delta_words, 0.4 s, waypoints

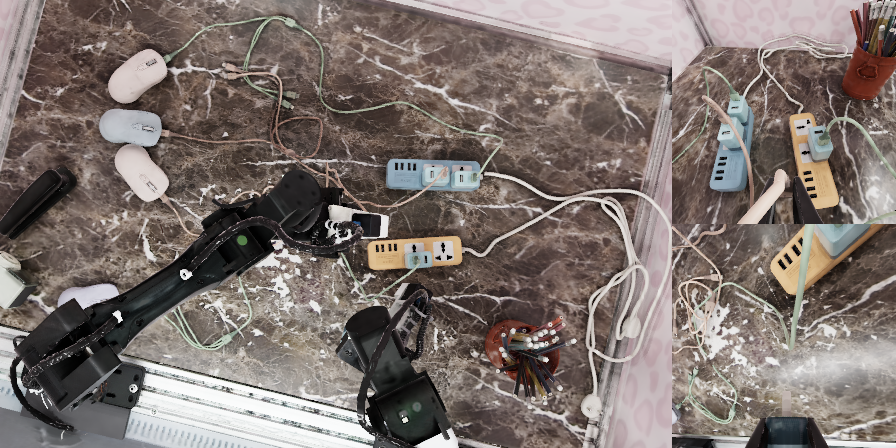R 48 1028 -122, -22 94 27, 78 33 -53, 26. L 69 1008 40, 88 47 -4, -7 4 -100, 14. Camera 1169, 1 100 4, 100 -1 0

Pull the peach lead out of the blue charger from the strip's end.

R left 20 down 14 away 10 tipaway 17 ccw 12 tipright 13 close 26 L right 1 down 45 away 2 tipnear 1 cw 2 tipleft 5 close 14
